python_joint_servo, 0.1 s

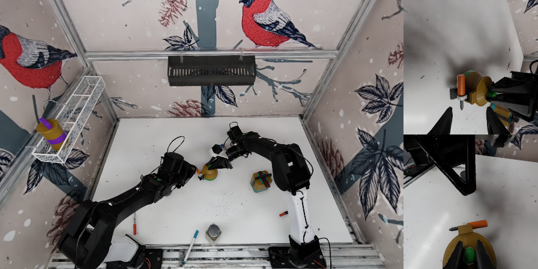R joints 23 130 96 -47 -65 -79, 352 12 88, -31 86 -41, 94 33 -1, 14. L joints -30 78 40 -3 6 -70, 316 96 110, 58 -46 -67, 34 -60 72, 39. Camera -119 49 883, 64 0 -77, -1 -100 -1
right.servo_j([0.404, 2.271, 1.676, -0.813, -1.130, -1.385])
right.gripper.move(0.014)
left.servo_j([-0.524, 1.368, 0.702, -0.045, 0.110, -1.221])
left.gripper.move(0.039)

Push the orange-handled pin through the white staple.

right.gripper.move(0.008)
left.servo_j([-0.522, 1.374, 0.702, -0.057, 0.094, -1.215])
left.gripper.move(0.040)
